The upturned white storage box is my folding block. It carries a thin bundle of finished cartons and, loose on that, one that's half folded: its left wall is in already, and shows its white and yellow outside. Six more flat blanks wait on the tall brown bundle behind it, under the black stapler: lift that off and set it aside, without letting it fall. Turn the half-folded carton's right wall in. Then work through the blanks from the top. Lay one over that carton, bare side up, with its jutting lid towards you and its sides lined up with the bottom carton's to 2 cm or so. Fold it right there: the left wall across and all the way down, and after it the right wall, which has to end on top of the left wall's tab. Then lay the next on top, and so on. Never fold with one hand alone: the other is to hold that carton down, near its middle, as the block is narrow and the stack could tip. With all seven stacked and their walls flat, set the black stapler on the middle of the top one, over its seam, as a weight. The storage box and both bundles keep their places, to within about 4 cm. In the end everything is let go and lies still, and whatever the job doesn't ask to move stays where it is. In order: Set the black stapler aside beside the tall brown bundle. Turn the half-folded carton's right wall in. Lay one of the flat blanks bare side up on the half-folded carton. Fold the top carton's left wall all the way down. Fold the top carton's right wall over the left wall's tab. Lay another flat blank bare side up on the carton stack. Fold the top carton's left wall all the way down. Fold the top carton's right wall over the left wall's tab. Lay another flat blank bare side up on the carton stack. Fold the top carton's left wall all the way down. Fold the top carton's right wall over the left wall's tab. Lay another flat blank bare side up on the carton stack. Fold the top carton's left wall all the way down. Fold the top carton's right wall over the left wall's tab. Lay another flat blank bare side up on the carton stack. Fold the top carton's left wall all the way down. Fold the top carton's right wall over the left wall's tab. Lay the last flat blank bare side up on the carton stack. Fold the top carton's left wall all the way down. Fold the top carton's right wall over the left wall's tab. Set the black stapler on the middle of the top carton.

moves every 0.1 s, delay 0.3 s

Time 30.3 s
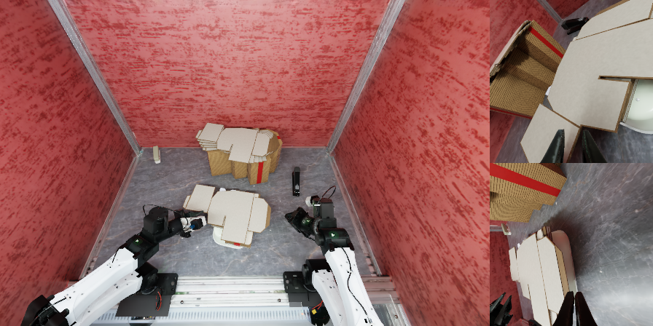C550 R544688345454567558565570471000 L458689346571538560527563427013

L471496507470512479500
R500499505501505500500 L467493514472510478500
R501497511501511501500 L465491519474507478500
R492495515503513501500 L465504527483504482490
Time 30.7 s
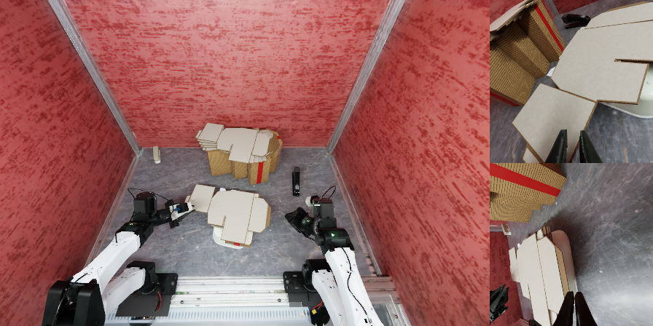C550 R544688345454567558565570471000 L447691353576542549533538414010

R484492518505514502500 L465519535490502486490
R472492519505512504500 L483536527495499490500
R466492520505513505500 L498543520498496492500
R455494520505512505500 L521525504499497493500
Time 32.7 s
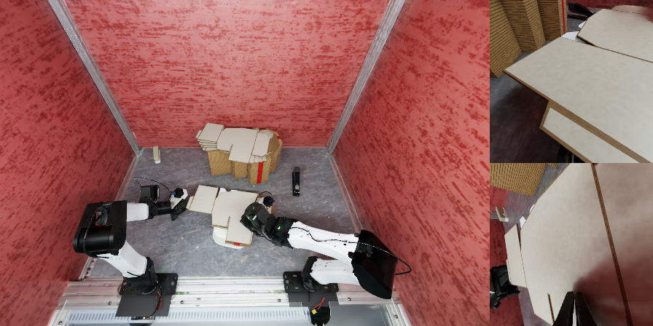C550 R501698348454568556567569472000 L443708366585539536538502408000

R522534483491500487500 L501499499
R522534483491500487500
R522534483491500487500
R522534483491500487500
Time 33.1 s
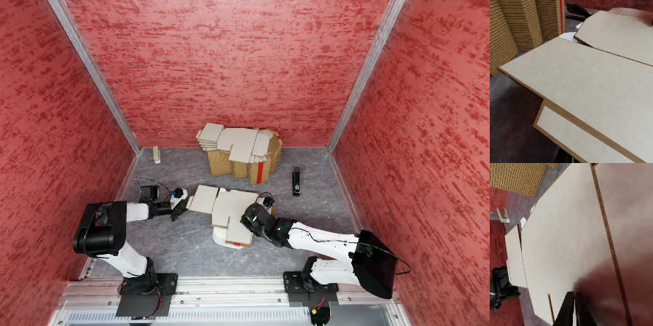C550 R501698348454568557566569472000 L443708365585539534538499407000

R522534483491500487500 L501497492495500500500
R522534483491500487500 L501495484490500499500
R522534483491500487500 L501479483488499501500
R522534484491500487500 L500467485487498503500
R522534484491500487500 L504454497491496507500
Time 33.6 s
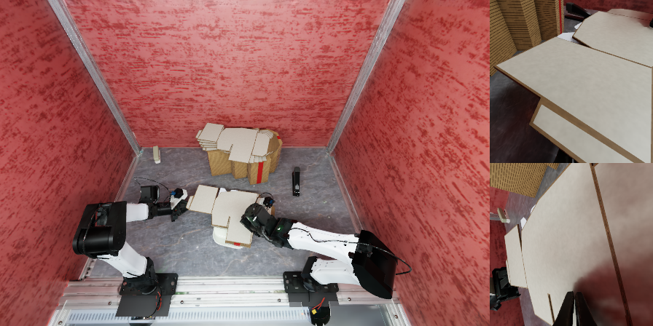C550 R501698348454567558566569472000 L443707364586539534538497407000

R522534483491500487500 L508449506494495511500
R522534483491500487500 L520456510495493512500
R522534483491500487500 L527463512496491513500
R522534483491500487500 L538476510498490512500
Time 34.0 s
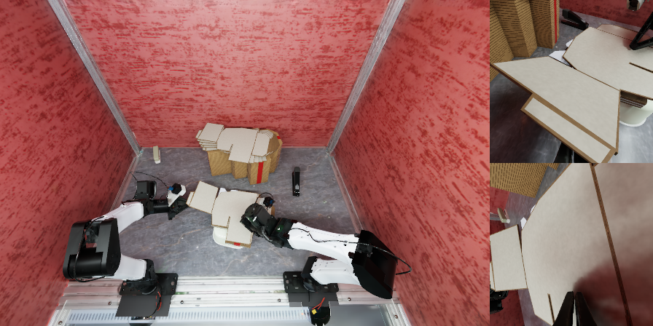C550 R501698348454567558566569472000 L445694360585542531538492408000

R522534484491500487500 L543481512501490512500
R522534484491500487500 L546493512503491511500
R522534483491500487500 L548498515505491509500
R522534483491500487500 L548509515506493508500
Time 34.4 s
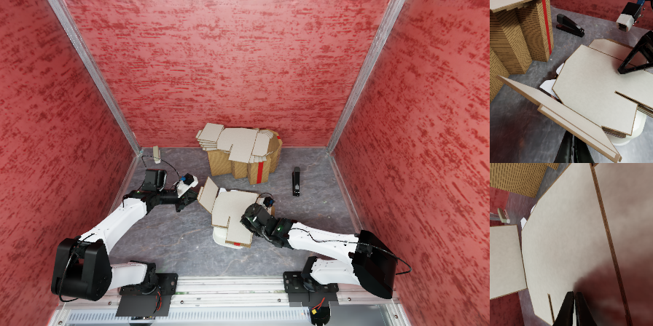C550 R501698348454567558566569472000 L458682359581551529537495407000

R522534483491500487500 L548517515506495507500
R522534484491500487500 L536523516506497505500
R522534484490500487500 L525524517507498502500
R522534483491500487500 L510525515505497503500
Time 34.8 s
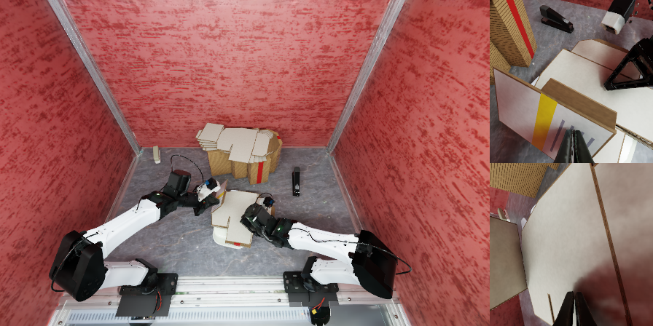C550 R501698348454567558566569472000 L476684355577559525534497406000

R522534483491500487500 L500530510501496504500
R508516488494496493500 L487538500496495509500
R494499493498492499500 L478545493491495513500
R511490487499484502500 L481535495493495511500
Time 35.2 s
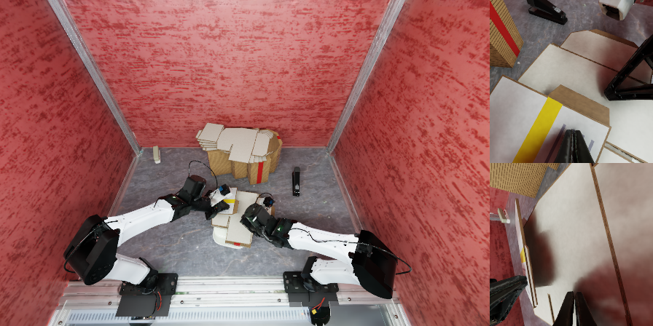C550 R501698348454567558566569472000 L483693355575562523531497405000

R529483481498478504500 L482535494493495511500
R545481485502478509500 L483534495493495511500
R545483487506479512500 L483534495493495512500
R539495487506480511500 L483534495492495512500
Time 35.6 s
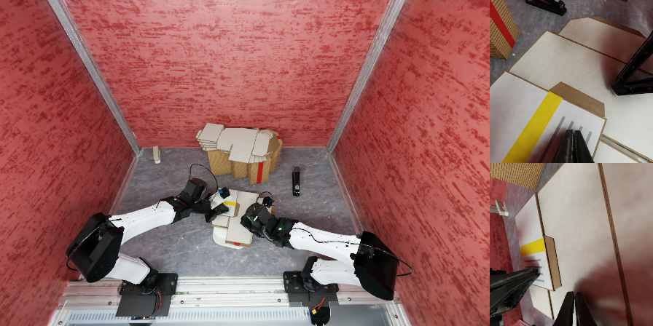C550 R502697346450568553568569475000 L483697354574563522532496405000

R532499486505481509500 L483534495492496512500
R526495488508481509500 L483533494492496512500
R523491490510481509500 L483533494492496512500
R528489503516486508500 L483534495492495512500
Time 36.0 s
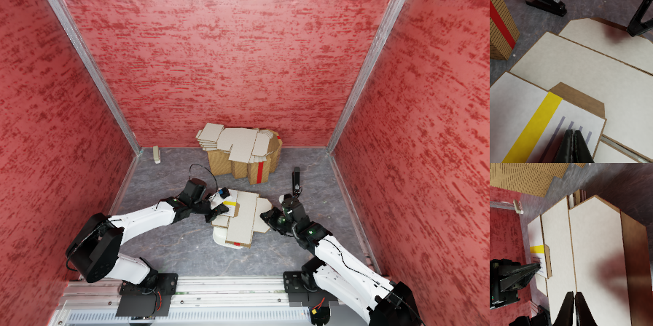C550 R521693347438560551561577483000 L483697354574563523532497405000

R533487515521491506500 L483534495492495512500
R528512524517500504500 L483534495492495512500
R521536530513507501500 L483534495492496512500
R491543516501507502500 L483534494492496512500
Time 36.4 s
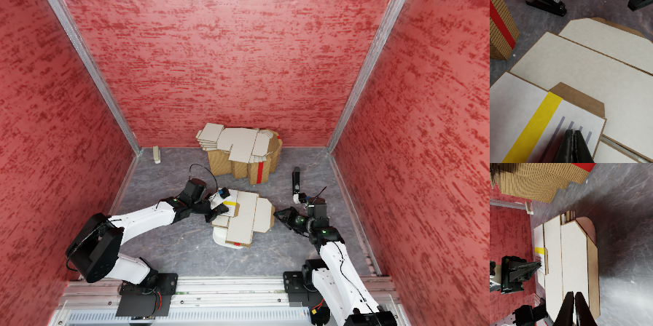C550 R535691349433551553555583491000 L483697354574563523532497405000

R473532508493508502500 L483533495492496512500
R474498503493507498500 L483534495492495512500
R488480501492509494500 L483534495492495512500
R498457513497517491500 L483534495492495512500
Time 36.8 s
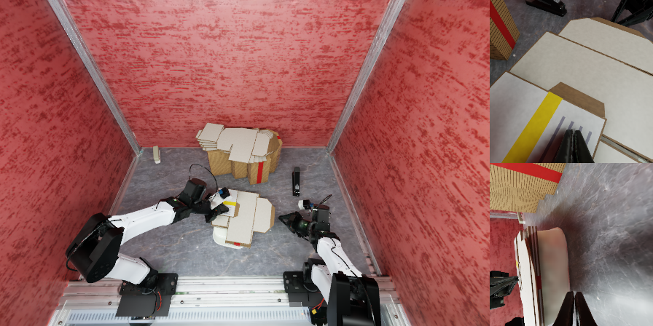C550 R538709351434553553553583483000 L483697354574563523532497405000

R495442522502520489500 L483534495492496512500
R478443525504520491500 L483534495492496512500
R468448528505521493500 L483533495492496512500
R455466527503518495500 L483534495492495512500
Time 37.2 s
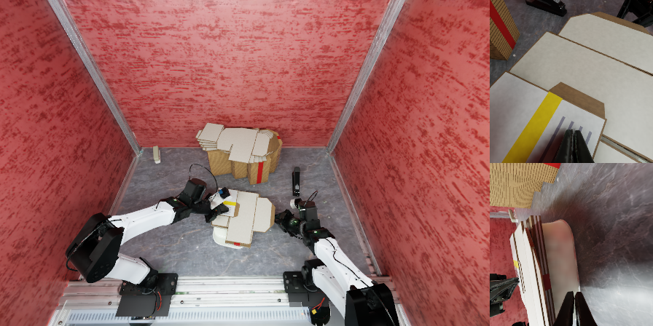C550 R530702351439559553557579477000 L483697354574563523532497405000

R448479526502517497500 L483534495492495512500
R450499521502513498500 L483534495492495512500
R452509516503509500500 L483534495492496512500
R471515508502506500500 L483534495492496512500
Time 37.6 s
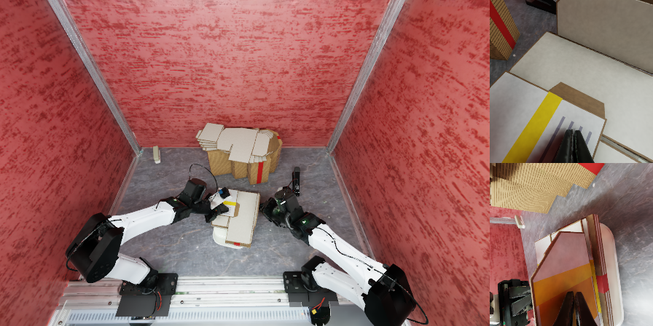C550 R515689355448564557563574475000 L483697354574563523532497405000

R485518500501502500500 L483534495492495512500
R505521490498501496500 L483534495492495512500
R521538478491500489500 L483534495492495512500
R522538478490501488500 L483534495492496512500
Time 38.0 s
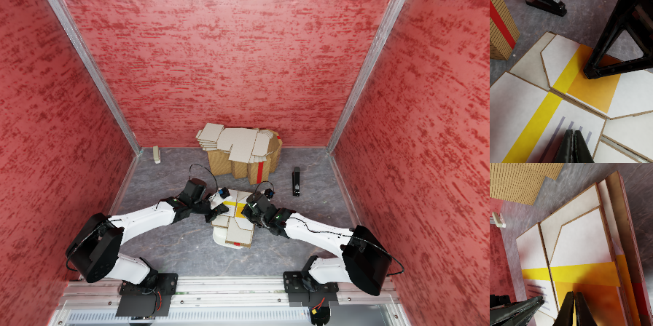C550 R501697356455570556568567470000 L483697354574563523532497405000

R521536479490500489500 L483533494492496511500
R521536480489500488500 L483533494492496511500
R521536480489500488500 L483533494492496511500
R521536480489500488500 L483533494492496511500
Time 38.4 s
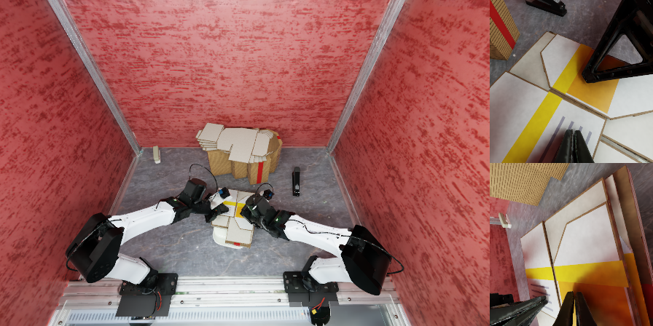C550 R501697356454568558566569472000 L483697354574563523532497405000

R521536480489500488500 L484533494492496511500
R521536480489500488500 L483533494492496511500
R521536480489500487500 L483533494492496511500
R512521487493499492500 L489514497496498508500
R504506494497498496500 L494494499501501504500
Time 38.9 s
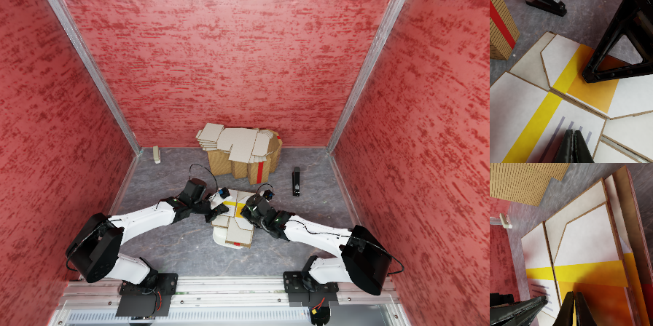C550 R501697356454567558566570472000 L483697354574563523532497405000

R519494485494495494500 L488476515514499511514
R534483475491492491500 L482459533529496517508
R551481470493491494500 L486447551545494518510
R557480473498490499500 L492439562556494516500
R558489474500490501500 L496442560558495516510
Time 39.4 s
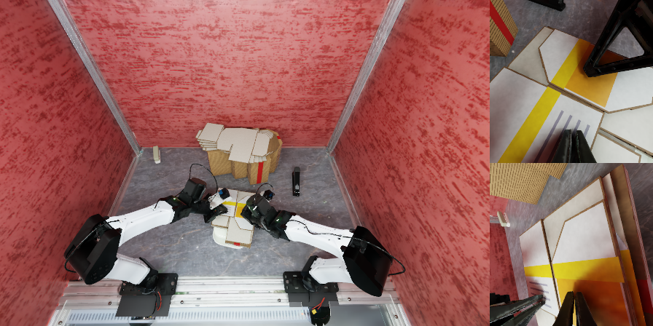C550 R503697354455570555568567471000 L481696354571567523531500405006

R556502473499490500500 L498442558559495515507
R547505476499491500500 L499439555560495514510
R539501481500492501500 L498439551560494513507
R530498487502494501500 L497440546559494513511
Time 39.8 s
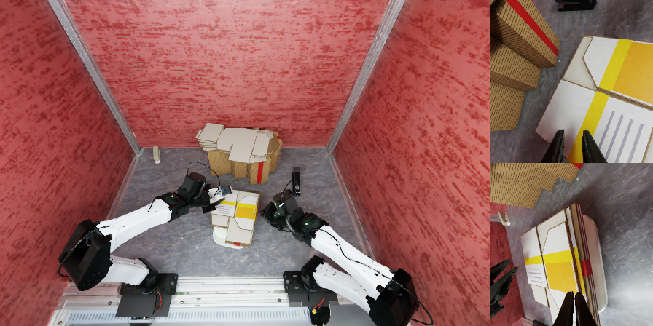C550 R522689348453570554568568472000 L478687366558563551528544415017

R524497492503496502500 L497439544558493513508
R517497497503499501500 L497440540558493512511
R512496501503501501500 L496439537558494511507
R505496502503500501500 L498453540550495511511
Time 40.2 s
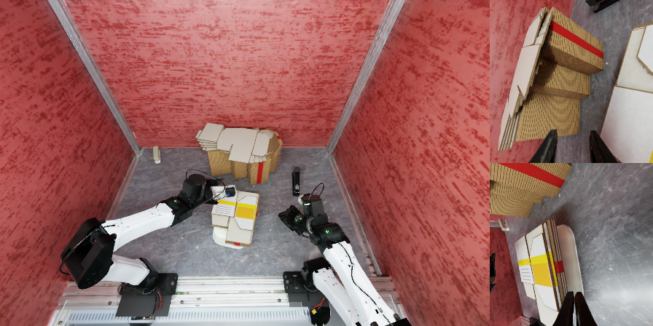C550 R538688345454569556567569471000 L477679377550541576516583446030

R501495501503499501500 L499465545543495510507
R499495501504498501500 L502480548526495505500
R498495501504498500500 L509486549513496499500
R498495502504499500500 L513473541510497494500
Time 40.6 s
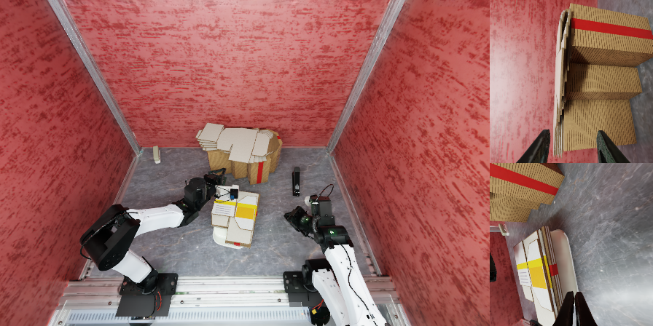C550 R543689345455569557565569468000 L479676388547515587498599483043

R498496502503499500500 L512467534510498493500
R499496502 L507472524508498494480
R499497502 L503476519507498494480
R499497502 L500480514506497495489
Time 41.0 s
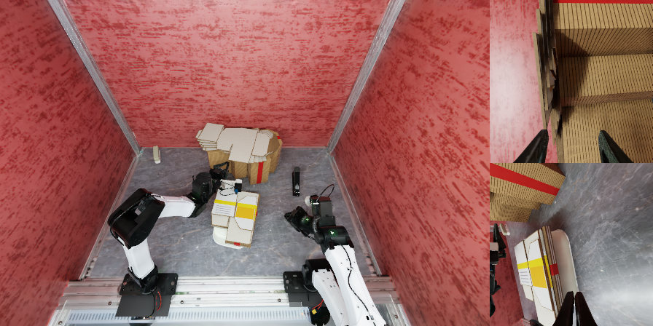C550 R543688345455568557565569469000 L481680401543511589492599492045

R499498502 L499488510505497496500
R500499502 L498486509505498496500
L498486509505498496500
L498486508505498496500
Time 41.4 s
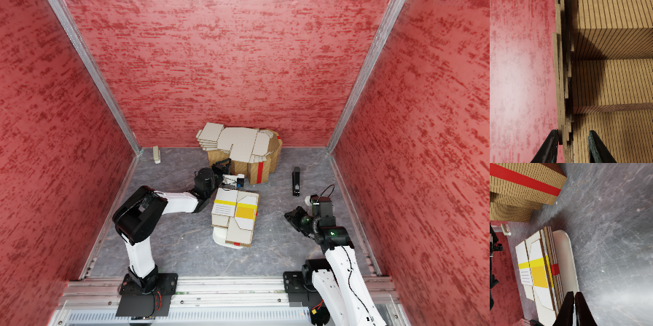C550 R543688345454568558565570470000 L483677404544508590494600494026

L498486509505497496500
L498487507504498496500
L497487505504498497500
L498488503503498497500
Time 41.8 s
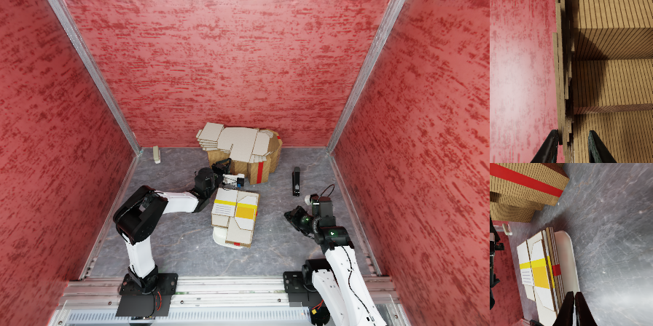C550 R543687345454567559565570471000 L483677405544507590494600495026

L499489501503499498500
L500493500
L500496500
hold
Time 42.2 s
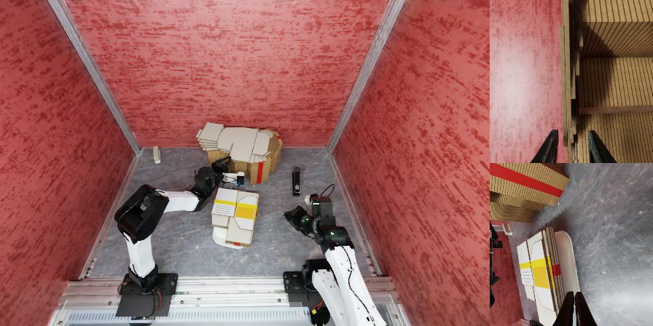C550 R543687345454567559566570471000 L483675406543504590496600497026

hold
hold
L501500501500500500490
L501499504500500500490
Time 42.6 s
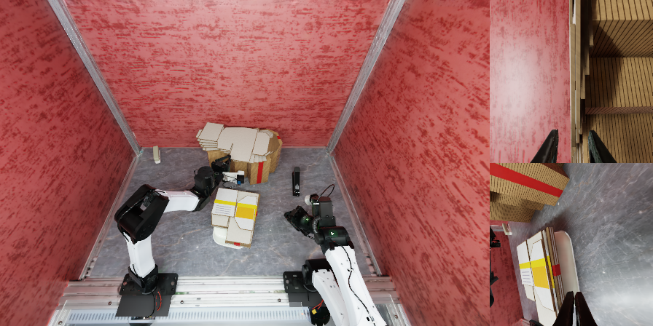C550 R543687345454567559566570471000 L483674407542503591497600498026

L501500504500500500478
L501502503499500500483
L500506501
L500507501
L500506501
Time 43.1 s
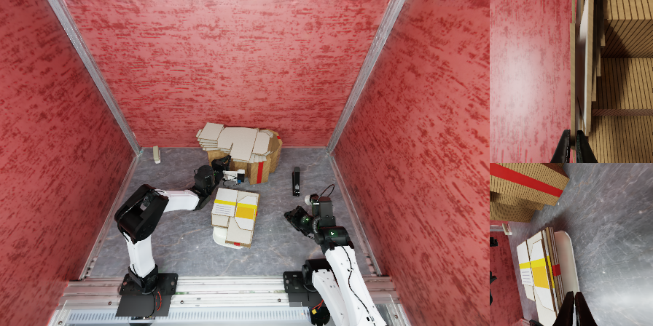C550 R543687345454567559566570471000 L483672407542501591498600500003

L500506501
L500503501500500502498
L500500501
L497484499502498502498
